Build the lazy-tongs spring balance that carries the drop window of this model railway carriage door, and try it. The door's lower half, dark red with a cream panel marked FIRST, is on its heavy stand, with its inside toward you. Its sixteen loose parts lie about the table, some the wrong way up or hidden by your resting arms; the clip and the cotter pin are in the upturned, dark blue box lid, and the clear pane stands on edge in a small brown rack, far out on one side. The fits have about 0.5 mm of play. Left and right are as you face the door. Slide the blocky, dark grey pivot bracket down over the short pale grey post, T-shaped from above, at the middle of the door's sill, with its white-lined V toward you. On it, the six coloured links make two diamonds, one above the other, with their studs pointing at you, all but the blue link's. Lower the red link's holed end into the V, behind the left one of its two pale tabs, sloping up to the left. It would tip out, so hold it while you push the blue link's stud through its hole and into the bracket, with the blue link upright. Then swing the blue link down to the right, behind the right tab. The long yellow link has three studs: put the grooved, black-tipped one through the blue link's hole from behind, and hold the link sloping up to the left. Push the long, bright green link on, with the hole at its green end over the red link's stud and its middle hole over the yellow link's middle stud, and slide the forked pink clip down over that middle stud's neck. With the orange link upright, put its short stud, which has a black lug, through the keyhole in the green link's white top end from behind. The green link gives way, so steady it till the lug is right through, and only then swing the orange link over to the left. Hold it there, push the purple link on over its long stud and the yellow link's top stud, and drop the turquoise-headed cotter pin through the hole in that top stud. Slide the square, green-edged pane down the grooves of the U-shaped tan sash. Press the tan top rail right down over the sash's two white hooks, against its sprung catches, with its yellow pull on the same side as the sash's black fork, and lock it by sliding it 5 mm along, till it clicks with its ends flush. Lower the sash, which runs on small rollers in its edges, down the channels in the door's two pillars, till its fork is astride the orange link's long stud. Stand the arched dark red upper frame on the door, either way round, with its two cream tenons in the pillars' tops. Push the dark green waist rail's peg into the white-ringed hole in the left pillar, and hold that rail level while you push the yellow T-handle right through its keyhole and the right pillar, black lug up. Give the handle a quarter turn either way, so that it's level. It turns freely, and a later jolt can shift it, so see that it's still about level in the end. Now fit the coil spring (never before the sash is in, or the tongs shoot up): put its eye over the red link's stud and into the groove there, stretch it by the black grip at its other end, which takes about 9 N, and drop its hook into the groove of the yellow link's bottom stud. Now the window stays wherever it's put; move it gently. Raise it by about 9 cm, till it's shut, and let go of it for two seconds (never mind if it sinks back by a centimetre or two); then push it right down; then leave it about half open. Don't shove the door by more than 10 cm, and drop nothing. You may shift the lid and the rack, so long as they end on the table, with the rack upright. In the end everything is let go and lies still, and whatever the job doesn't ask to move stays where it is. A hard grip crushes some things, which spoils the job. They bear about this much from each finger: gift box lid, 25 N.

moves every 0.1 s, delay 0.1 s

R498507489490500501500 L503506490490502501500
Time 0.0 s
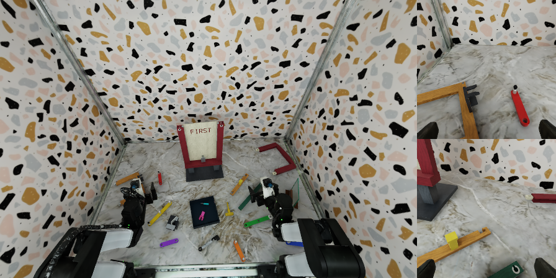C546 R558695353472526593595494530093 L415690350478524595598503522093

R497514479480500501500 L506513480481504502500
R496494467475501501500 L510494468477508501500
R494479460471502502500 L516481461473512500500
R493462456471504501500 L520465456472514499500
R494460450468505500500 L523464450469516499500
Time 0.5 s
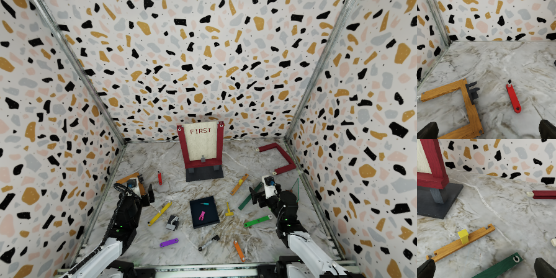C546 R557683347472534590595498530093 L417679343484533593599505516093

R496460443465507498500 L525467442466517499500
R499456439465508496500 L524465437465517498500
R499458439468509493500 L524467437467516498500
R501465441471509491500 L522470439468515498500
R500476452477506492500 L520480452474513499500
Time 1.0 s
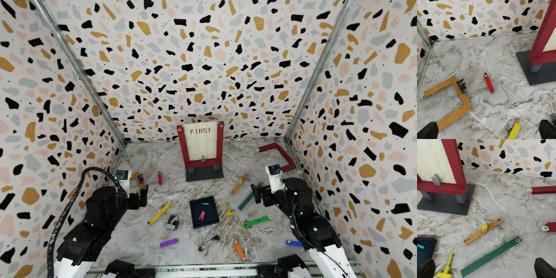C546 R551653332474553581596504528093 L427650327503552585600503494093

R501481466483505493500 L516485465480510498500
R505495479489505495500 L510499477486506499500
R507501486493505496500 L505505485490503499500
R509504491496505498500 L502507490494501499500
R506500494498503499500 L501503494497500499500
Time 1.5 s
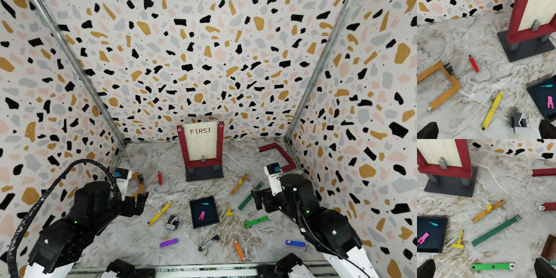C546 R549646323480567572597502526093 L432643318513566574599500484093

R504497496 L502499497
R503496497 L502498498
R502495499 L501497499
R501495500 L500497500
R501497500 L500497500
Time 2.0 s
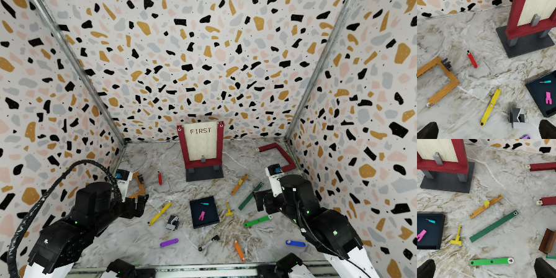C546 R550647322482568571597502524093 L432644317513568573599499483093

hold
hold
hold
L504506499498508504500
L507512498497516508500
L513526497494527515500
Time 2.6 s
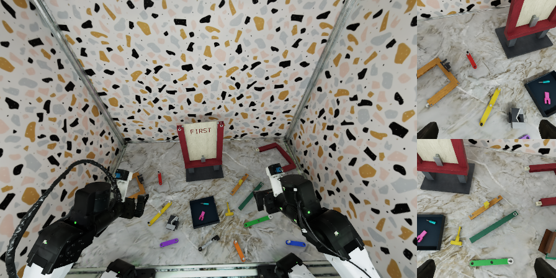C546 R550646322482568571597502524093 L433644317515568572598499481093

L517537495491536520500
L520550493487542524483
L521554492486545525482
L521555490486546525490
L521554488486547524500
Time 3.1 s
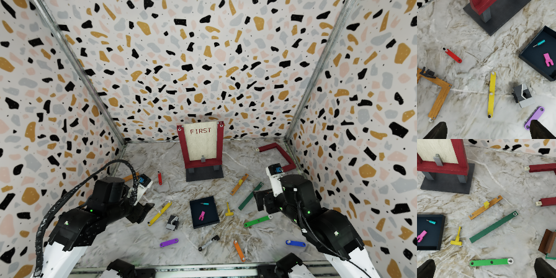C546 R550646322482568571597502524093 L439657316524581554580515442076

L522552487486548523500
L520552486486548523500
L518552486485547523500
L516551484486546523500
L513550485486544523500
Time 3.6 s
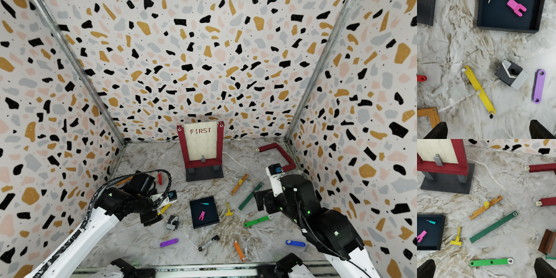C546 R550646322482568571597502524093 L448676314520595522530516406076

L510548486486542523500
L505540488488533519500
L502530490491526516500
L497515494495516510500
L496506496498509506500
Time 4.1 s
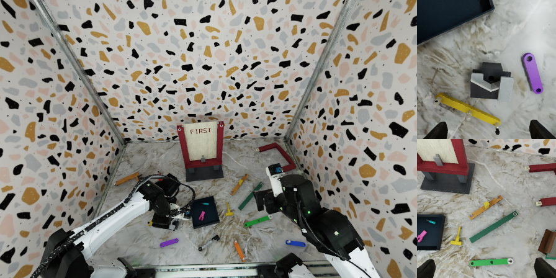C546 R550646322482568571597502524093 L454692311503600501485502401076

L495501498499505503500
L495501497499503502500
L495501497499503502500
L495501497499502502500
L496501496499502502500
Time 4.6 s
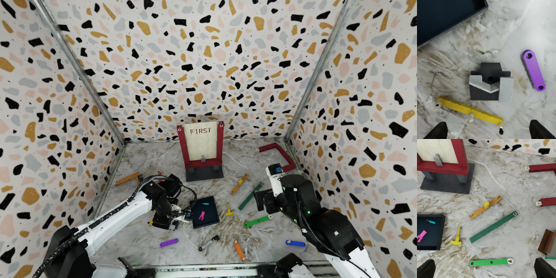C546 R550646322482568571597502524093 L454693311501600501480501402076

L496501496
L496501496
L497501496
L497501496
L498501497
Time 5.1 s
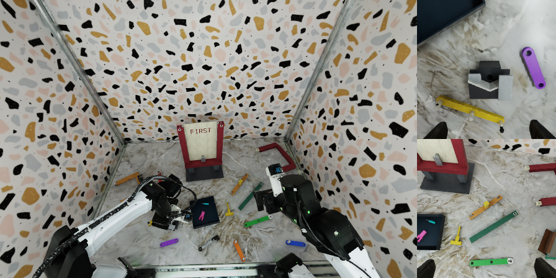C546 R550646322482568571597502524093 L454693311500600501478501402076

L499501498
L499501498
L499501498
hold
hold
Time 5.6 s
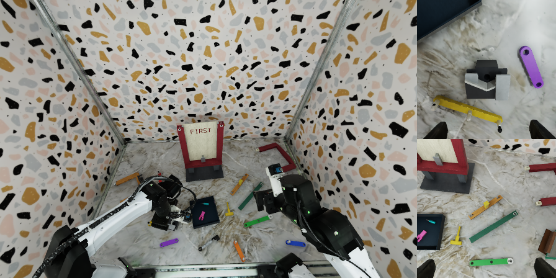C546 R550646322482568571597502524093 L453693310499600500478500402076

hold
hold
L501505503
L501511505501499499500
L502522506
L503529508
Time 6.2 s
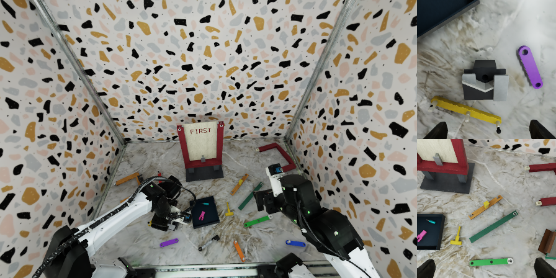C546 R550646322482568571597502524093 L453695310499600500478499402076

L505524509
L505523510
L505521510502500498500
L503522508
L503519507
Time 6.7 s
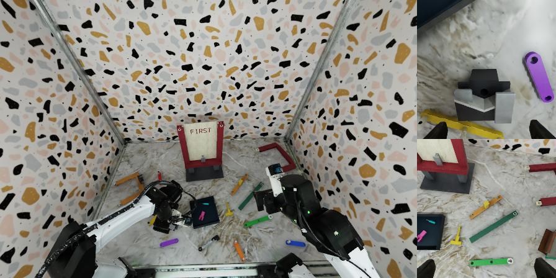C546 R550646322482568571597502524093 L453703310499600500478500402076

L502515507
L502513506
L501514505500500500500
L501514504
L501512505
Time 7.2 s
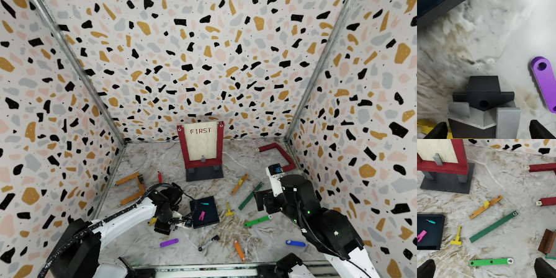C546 R550646322482568571597502524093 L453707310500600500478500402076

L501511504
L501510504
L501509504
L501507504
L501506504
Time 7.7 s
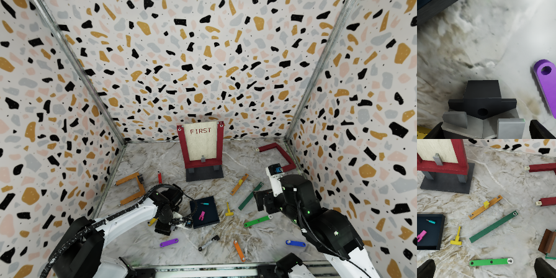C546 R550646322482568571597502524093 L453709310500600500478500402076

L501506504
L500506503
L500505503
L500502502499500500470
L500501502500500500470
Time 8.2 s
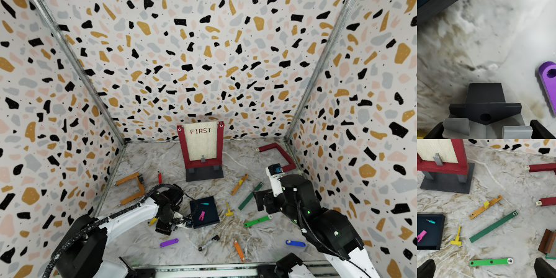C546 R550646322482568571597502524093 L453711310499600500478500402069

L500500501500500500484
L500500501500500500489
L500500501500500500489
L500500501500500500489
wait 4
R492498510505491499500 L500495499499500500490
R484495519511482498500 L499490497498500501490
R477498534519471495500 L500477499499499500490
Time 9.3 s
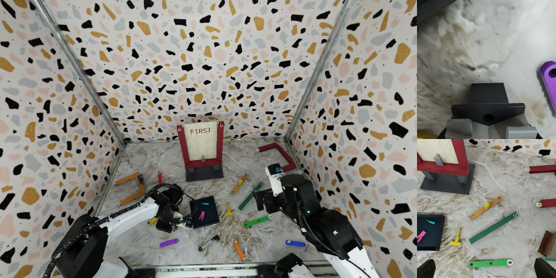C546 R550647323480567572597501526093 L452711310499600500478499402057

R471498544526463493500 L501465501500498499490
R470500552532459490460 L508457511506492493490
R468497554538457489460 L513453518511486488490
R468498554541458487465 L523455529517478480490
R469497551545460486485 L531459539522472473490
